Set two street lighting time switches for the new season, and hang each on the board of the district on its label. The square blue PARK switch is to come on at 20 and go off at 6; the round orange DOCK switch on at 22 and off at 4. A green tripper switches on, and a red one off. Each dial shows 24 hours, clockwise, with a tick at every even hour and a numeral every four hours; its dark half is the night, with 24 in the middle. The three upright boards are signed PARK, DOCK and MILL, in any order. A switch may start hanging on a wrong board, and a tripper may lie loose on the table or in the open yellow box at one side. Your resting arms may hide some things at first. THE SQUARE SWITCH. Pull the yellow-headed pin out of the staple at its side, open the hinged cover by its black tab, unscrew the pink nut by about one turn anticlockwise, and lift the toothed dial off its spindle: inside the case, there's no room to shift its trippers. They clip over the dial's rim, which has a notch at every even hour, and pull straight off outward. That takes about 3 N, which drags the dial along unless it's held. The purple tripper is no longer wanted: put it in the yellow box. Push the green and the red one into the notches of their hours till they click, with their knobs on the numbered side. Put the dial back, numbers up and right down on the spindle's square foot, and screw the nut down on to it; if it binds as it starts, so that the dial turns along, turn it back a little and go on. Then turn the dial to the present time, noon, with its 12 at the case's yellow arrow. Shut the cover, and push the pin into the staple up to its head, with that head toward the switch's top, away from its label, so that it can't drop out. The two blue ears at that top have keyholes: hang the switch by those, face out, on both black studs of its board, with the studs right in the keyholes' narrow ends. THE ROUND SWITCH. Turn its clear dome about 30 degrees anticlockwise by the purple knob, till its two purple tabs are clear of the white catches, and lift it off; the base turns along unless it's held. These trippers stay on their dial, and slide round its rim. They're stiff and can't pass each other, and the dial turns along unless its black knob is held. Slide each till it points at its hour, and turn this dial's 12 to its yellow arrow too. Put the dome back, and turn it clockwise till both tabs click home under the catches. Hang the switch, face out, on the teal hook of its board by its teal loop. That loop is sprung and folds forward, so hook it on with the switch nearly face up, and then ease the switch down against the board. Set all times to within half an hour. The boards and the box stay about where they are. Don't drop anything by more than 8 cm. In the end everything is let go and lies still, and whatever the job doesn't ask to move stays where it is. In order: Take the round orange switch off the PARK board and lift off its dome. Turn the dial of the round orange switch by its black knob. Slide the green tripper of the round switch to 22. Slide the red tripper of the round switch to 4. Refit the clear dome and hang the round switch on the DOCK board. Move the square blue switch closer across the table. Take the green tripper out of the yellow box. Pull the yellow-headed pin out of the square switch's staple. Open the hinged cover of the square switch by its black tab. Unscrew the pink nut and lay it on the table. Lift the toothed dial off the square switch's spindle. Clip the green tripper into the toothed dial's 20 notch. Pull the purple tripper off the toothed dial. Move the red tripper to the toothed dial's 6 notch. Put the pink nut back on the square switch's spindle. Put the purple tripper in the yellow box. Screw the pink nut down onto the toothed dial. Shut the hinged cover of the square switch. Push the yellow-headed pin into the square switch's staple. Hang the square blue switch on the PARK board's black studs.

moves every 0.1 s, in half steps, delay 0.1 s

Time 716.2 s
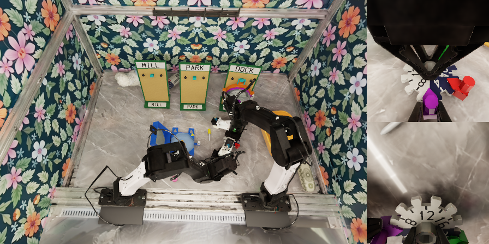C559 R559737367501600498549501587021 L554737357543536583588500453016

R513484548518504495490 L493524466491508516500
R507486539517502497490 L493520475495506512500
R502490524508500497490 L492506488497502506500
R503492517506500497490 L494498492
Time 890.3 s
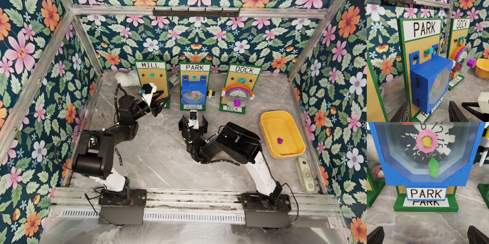C559 R513729396505518598600498496091 L483688397579502561561499421041

R504494490
R503494491
R500496494
hold
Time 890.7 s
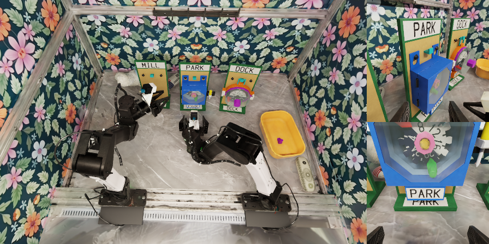C559 R513729394505517598600499495091 L483688397579502561561499421041

hold
hold
hold
hold
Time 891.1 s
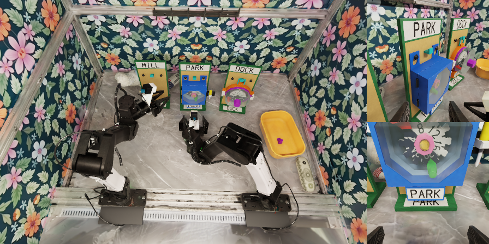C559 R513728394505517598600500495091 L483688397579502561561499421041

hold
hold
hold
hold
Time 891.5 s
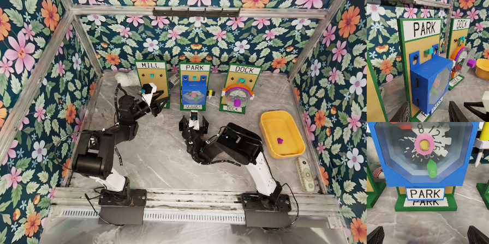C559 R513728394505517598600500495091 L483688397579502561561499421041

hold
hold
hold
hold
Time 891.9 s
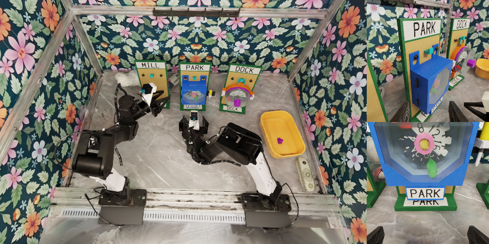C559 R513729394505518598600500495091 L483688397579502561561499421041

hold
hold
hold
hold
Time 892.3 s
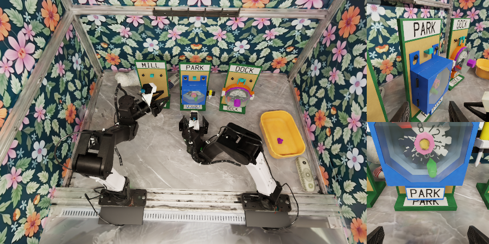C559 R513729394505518598600500495091 L483688397579502561561499421041

done
